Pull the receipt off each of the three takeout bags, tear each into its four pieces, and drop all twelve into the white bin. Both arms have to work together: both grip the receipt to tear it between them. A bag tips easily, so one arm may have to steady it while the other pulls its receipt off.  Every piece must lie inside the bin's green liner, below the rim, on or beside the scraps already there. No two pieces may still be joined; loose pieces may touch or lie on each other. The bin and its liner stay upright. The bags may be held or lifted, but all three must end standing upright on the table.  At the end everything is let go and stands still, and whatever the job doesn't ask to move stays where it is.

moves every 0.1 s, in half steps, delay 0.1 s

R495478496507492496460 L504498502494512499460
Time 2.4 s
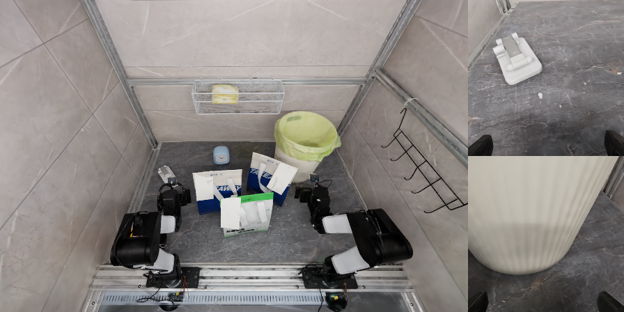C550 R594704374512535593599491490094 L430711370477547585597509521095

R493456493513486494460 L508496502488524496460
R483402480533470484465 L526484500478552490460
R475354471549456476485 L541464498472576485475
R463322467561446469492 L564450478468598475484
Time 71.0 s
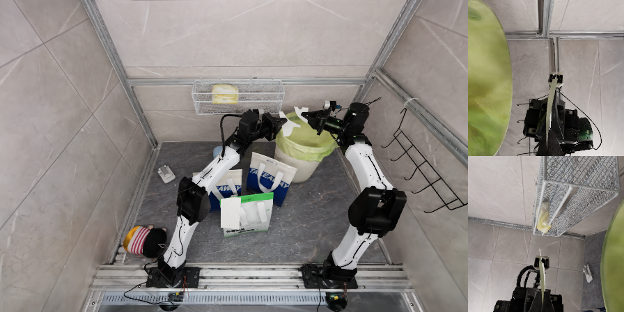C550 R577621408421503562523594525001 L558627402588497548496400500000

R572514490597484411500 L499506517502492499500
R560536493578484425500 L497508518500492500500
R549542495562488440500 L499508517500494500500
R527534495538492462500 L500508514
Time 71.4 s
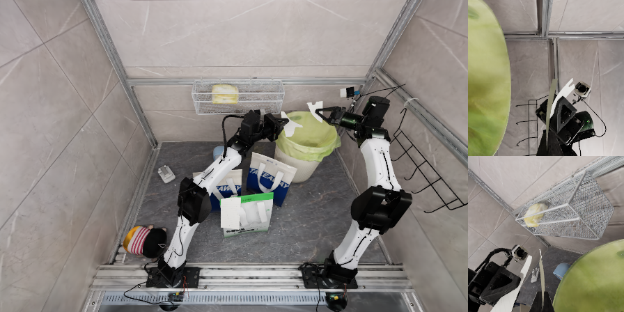C550 R587619407419507558549563560001 L558627402587496549496400500000

R511522495522496479500 L500508512
R504512500510498489500 L500504507
R504508502 L498498504
R505508504 L498494501
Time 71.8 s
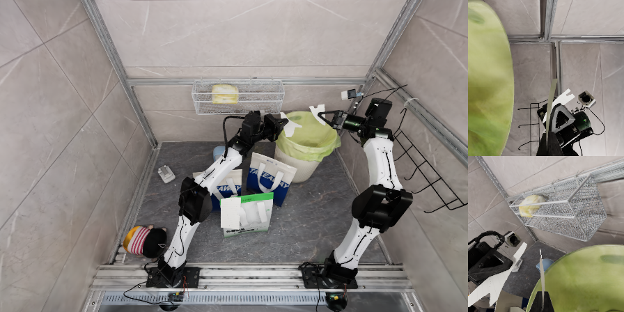C550 R589622406418509557554547570001 L559628404586497551496400500000

R506508506 L497494499
R506508506
R506506506
R505502504
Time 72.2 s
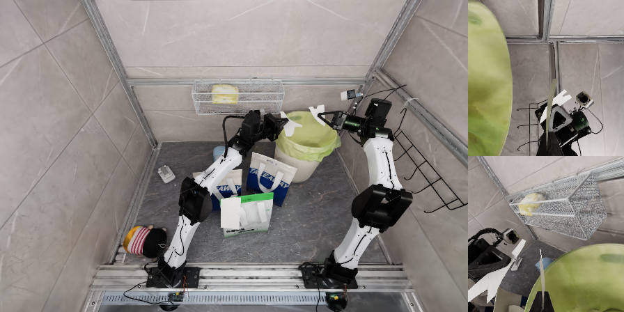C550 R589623406418510556554547570001 L558628404586496551496400500000

R504500502
hold
hold
R501498502500502500540
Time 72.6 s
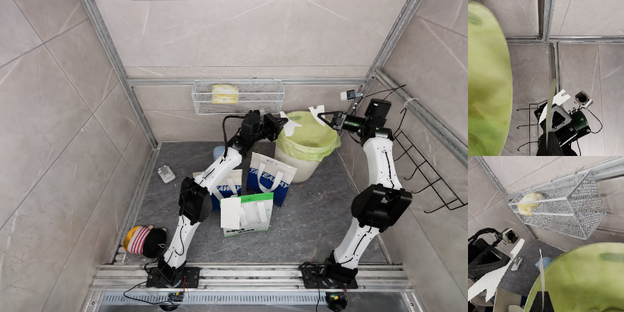C550 R589623406418510556554547570001 L558628404586496551496400500000

R501498502500502500540
R500498500500500500528
hold
hold
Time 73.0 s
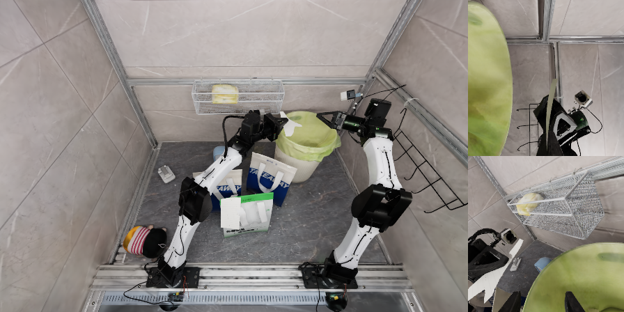C550 R589623406419510557554547569039 L558628404586496551496400500000

hold
hold
hold
R482502483482500513500
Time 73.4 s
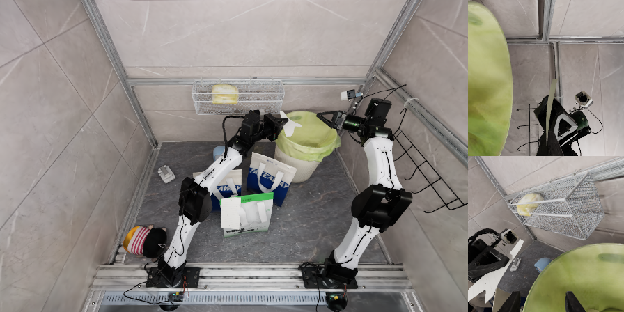C550 R589623406419510557555547569040 L558628404586496551496400500000

R465504467464502525500
R445512438436504545500
R426502409420506557500
R412486397412506567500
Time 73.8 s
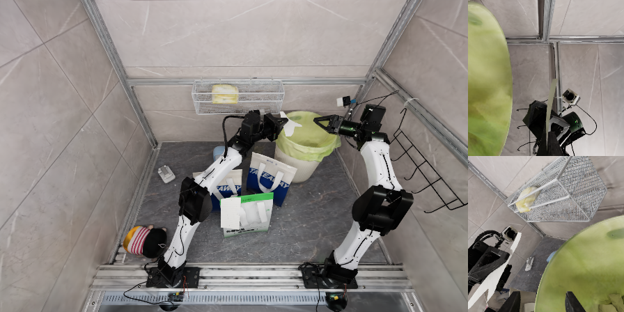C550 R585629402418513556547571553040 L558628404586496551496400500000

R408478399410508571500
R403470424419506567500
R399470445426504563500
R413472486452506544500
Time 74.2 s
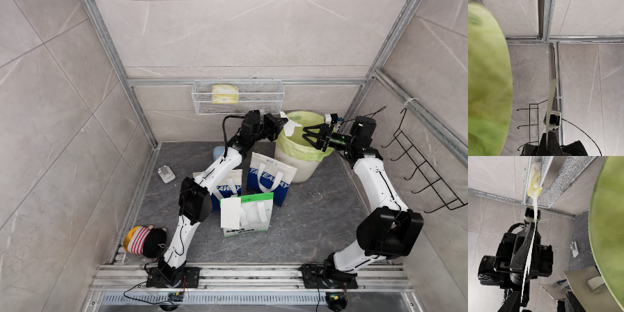C550 R569630387415510551519597512040 L558628404586496551496400500000

R430476516475508528500
R460478523492508514500
R479486523500508507500
R495490518502508503500
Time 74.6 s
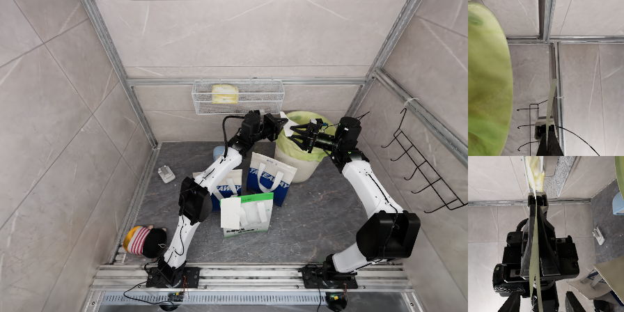C550 R557628387413507549505600494040 L558628404586496551496400500000

R497484511507506503500
R498480504510504501460
R497480502510502501460
R496482500509502499481
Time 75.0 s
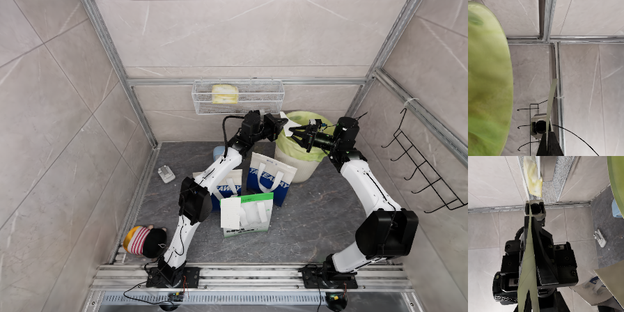C550 R557628388415507551504600493010 L558628404586497551496400500000

R496490500506500499500 L499492498
R497490499506500499500 L499492498
R497492499506500499500 L499492498
R496492493506508499500 L499494498
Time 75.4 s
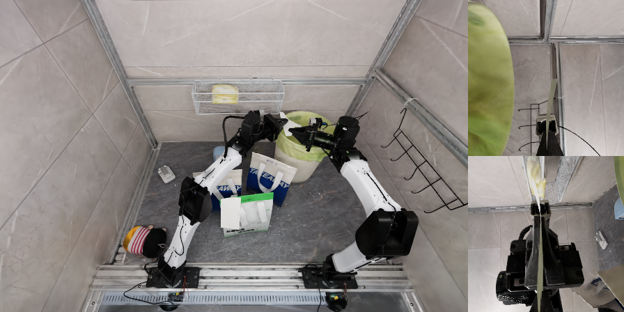C550 R557628389415506552504600494000 L558628404586497551496400500000

R494492487506514499500 L501496497
R491494475506524499500 L501496497
R492496460504532500500 L504496495
R495492447503532501500 L502496496
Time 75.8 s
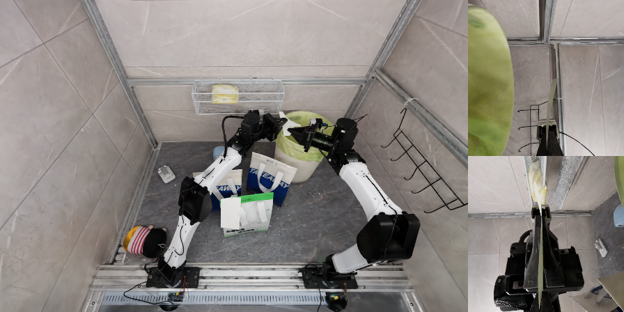C550 R555628387421506561505600496000 L558628404586496551496400500000

R499488439503530501500 L501496497
R536464478516520488500
R566446515527508476500
R595452565545492455500 L497496495500506500500
